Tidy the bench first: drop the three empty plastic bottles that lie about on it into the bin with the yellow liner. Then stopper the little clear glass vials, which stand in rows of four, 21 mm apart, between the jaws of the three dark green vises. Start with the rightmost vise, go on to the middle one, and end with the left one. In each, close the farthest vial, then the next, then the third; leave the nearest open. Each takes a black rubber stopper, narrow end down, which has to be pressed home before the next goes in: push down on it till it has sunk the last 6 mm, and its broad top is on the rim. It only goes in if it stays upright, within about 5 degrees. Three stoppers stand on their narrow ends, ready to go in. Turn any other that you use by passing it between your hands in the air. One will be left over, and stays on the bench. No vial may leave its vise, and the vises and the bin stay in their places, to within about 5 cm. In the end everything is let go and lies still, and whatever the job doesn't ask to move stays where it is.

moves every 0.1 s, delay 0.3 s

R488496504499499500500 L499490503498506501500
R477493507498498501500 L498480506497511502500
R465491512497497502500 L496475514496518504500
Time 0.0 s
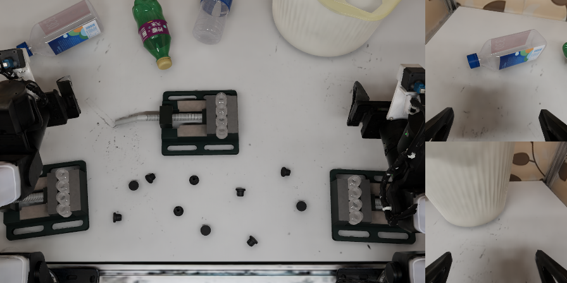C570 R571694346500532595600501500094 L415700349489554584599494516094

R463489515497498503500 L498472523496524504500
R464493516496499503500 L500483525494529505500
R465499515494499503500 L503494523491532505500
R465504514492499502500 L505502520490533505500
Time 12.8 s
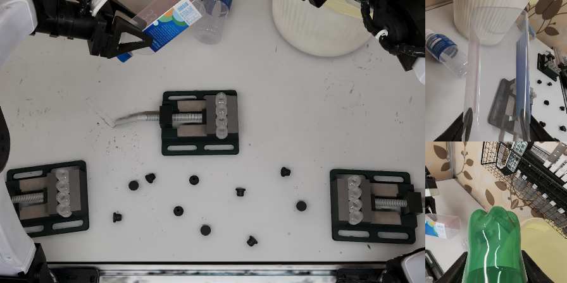C570 R521631371443538573566469568056 L466680365590543509530455416052

R514474505517482495490 L530449494506503482490
R518478512518480494490 L535447491506504480490
R523481518519480493490 L539442491507505479490
R520486519520478493490 L539440492507506479490
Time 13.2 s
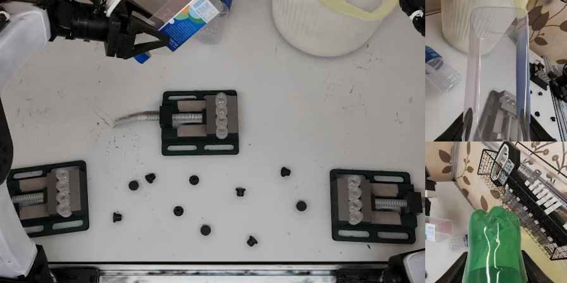C570 R528622373437530571557456569056 L474677363594534507525449418052

R516490518521477493490 L537439493508505479490
R512494516517479495490 L533439493509505480490
R509495513514483496490 L528442492509505481490
R505492509512486498490 L522445493509504483490
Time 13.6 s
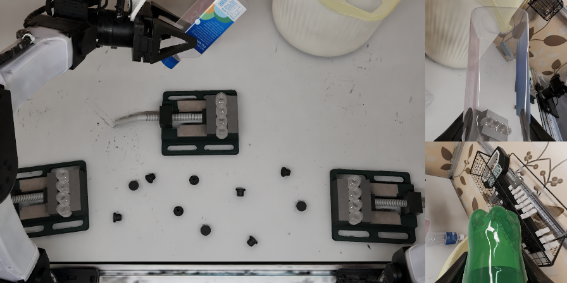C570 R539620384431525568545441567056 L488672359598520505516443420052

R500491501509488499490 L513455496509503487490
R500491499506491500490 L505467498509502491490
R501493500504492501490 L499477500508501495490
R503495501503494501490 L497483501507501497490
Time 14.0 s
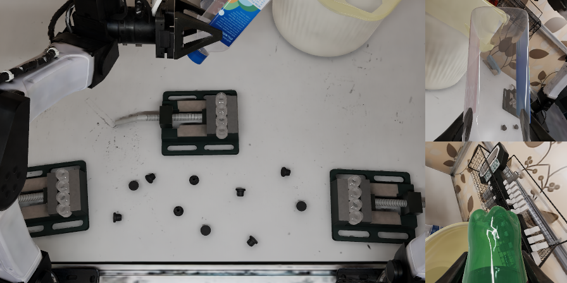C570 R544621391426522563536433565056 L497662357600506502505441419052

R504498501501494501490 L497486501506501497490
R503499501500495501490 L497486501507501497490
R502498500500495502490 L498487500506501498490
R501498499500495502490 L499491500505501499490
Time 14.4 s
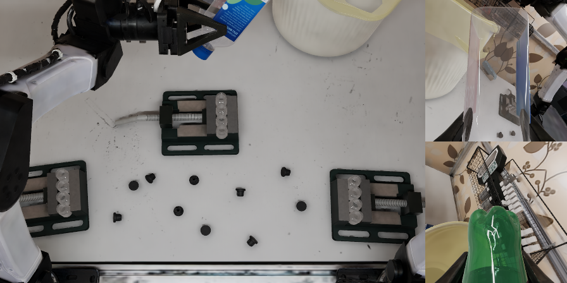C570 R546621393424520562534430563056 L497659357600504502504442418052

R502498499500495502490 L499493500504501499490
R500497498500495502539 L499493501503500499490
R499497496500495502539 L499493501503500499490
R498497493500495501533 L499495502
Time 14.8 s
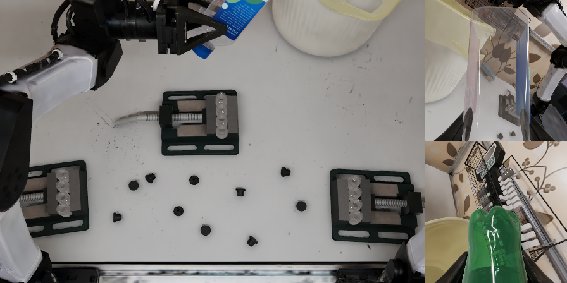C570 R547621396424520562534430563056 L497658356600502500502445417052

R497496493500495501500 L499495502
R497497493500495502500 L499496502
R497498494500495502500 L499498502
R498499495499496502500
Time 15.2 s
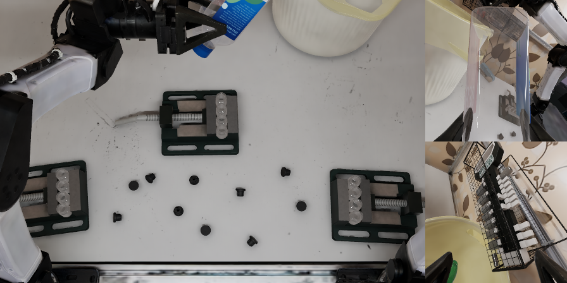C570 R548621396424520562533430563093 L498657356600501500501446416052

R499500497
R499501498
hold
hold
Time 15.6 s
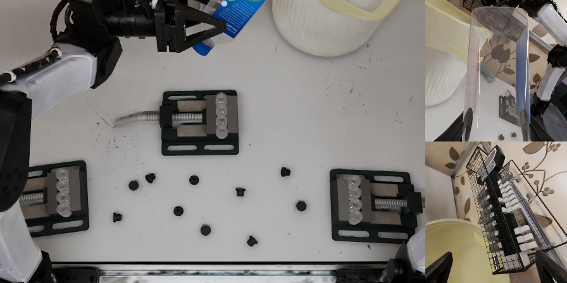C570 R547620395422519559532430564093 L497656357600501500501447415052

hold
hold
hold
hold
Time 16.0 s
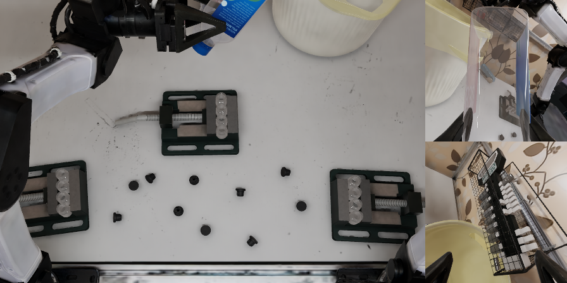C570 R547620394421518558532430565093 L497656357600501500501447415052

R499503489495503501500
R497504477491505503500
R496503466485509505500
R495488460486512506500
R495478458487515506500
R493481459485516507500
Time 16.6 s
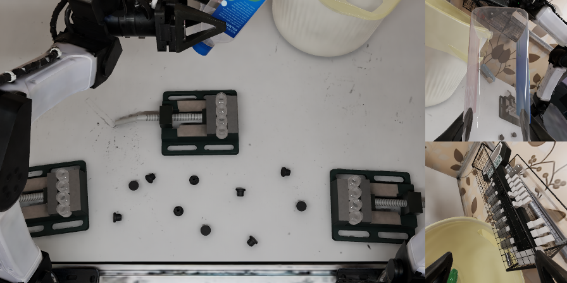C570 R547628391422524558536441573093 L497656357600501500501447415052

R493490462482517508500
R495498465480518508500
R497502466479519508500
R497501465480519508500
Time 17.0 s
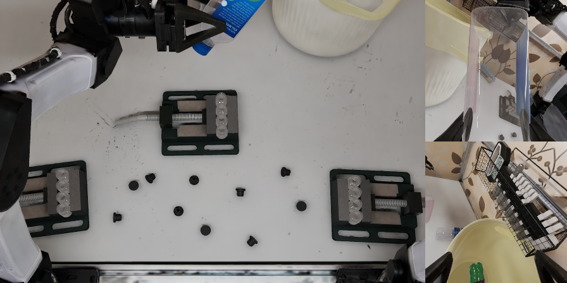C570 R545623378428528563549456575093 L497656357600501500501447415052

R498499464481520508500
R498499463482521509500
R497500464483522509500
R497502465483522509500
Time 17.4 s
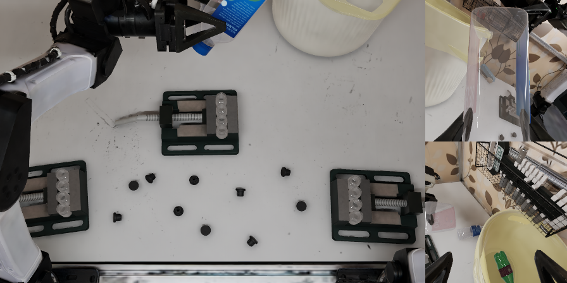C570 R542625368435536567564477574093 L497656357600501500501447415052

R495502468484523509500
R495503469485525509500
R491505472486526509500
R490505475487527509500
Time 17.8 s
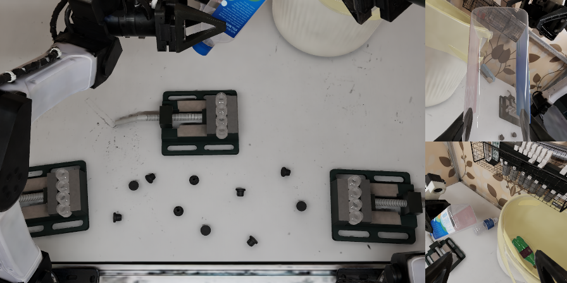C570 R539626357444544570577497564093 L497656357600501500501447415052

R487504483489529509500
R487504489490530509500
R485503496491531510500
R485502503493532511500
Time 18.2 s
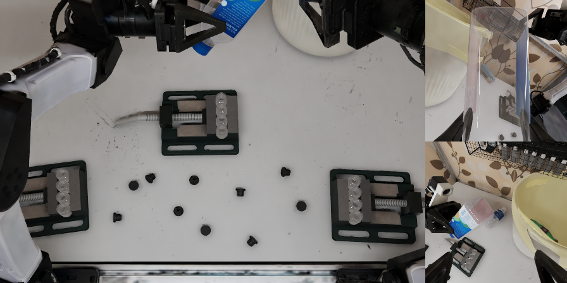C570 R530629347453551572587513548093 L497656357600501500501447415052

R484499511495533511500
R483496514498534512500
R484493517501534512500
R485493518502534513500
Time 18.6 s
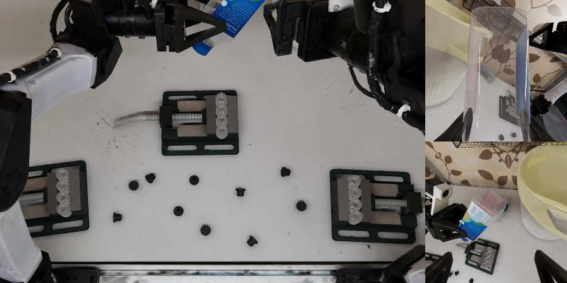C570 R520634345466558574594525524093 L497656357600501500501447415052

R487494521504533513500
R488495522506533514500
R491497524508531514500
R493498526509530513500
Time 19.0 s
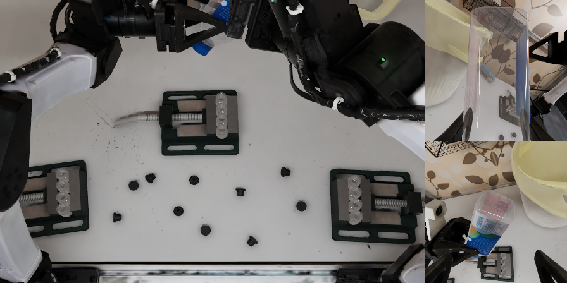C570 R511637349481559578594535496093 L497656357600501500501447415052

R498498530509522510500
R500494530510515507500
R502492527509509505500
R504487522509506504500
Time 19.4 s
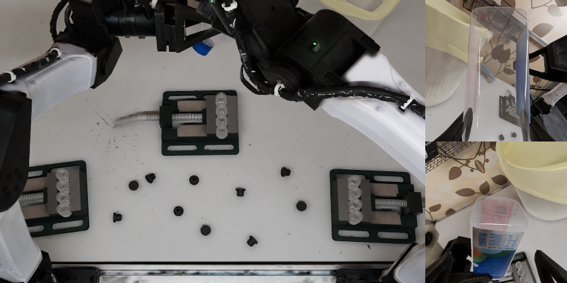C570 R506644356496558581586543474093 L497656357600501500501447415052

R505487521509505503500
R503488518508504502500
R501490516507503501500
R501493515506502500500
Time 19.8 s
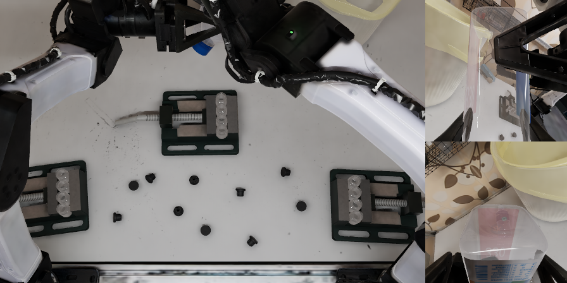C570 R506646362498556583584546470093 L497656357600501500501447415052

R501493515506502500500
R501491514506501500500
R500492514505501500500
R500492511505500499500
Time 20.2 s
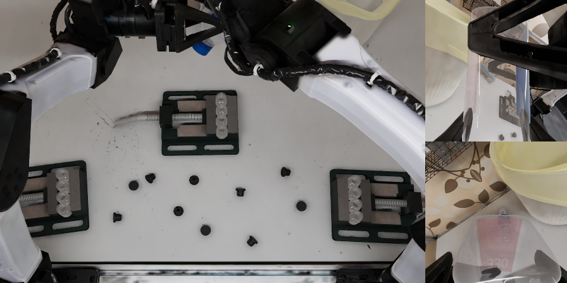C570 R506647365499555583582548469093 L497656357600501500501447415052

R500490509505500499460
R499486506506500500460
R500486505506500500460
R498485505506500501460 L501502498
